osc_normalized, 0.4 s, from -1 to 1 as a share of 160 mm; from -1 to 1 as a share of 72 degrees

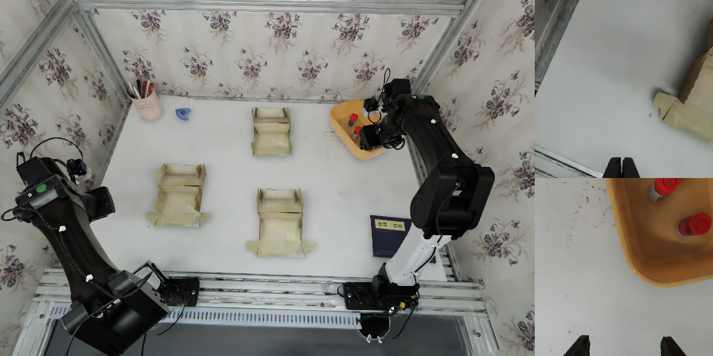R 418 -298 148, 30 5 -95, 23 -97 2, 45. L 173 435 178, 36 15 -92, 41 -91 1, 0. Camera -118 15 832, 51 0 -86, 2 -100 1

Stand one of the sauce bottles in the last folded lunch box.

[0.465, -0.335, -0.069, -0.007, 0.014, 0.066, -0.06, 0.001, -0.001, -0.003, 0.000, 0.000, 0.000, 1.00]
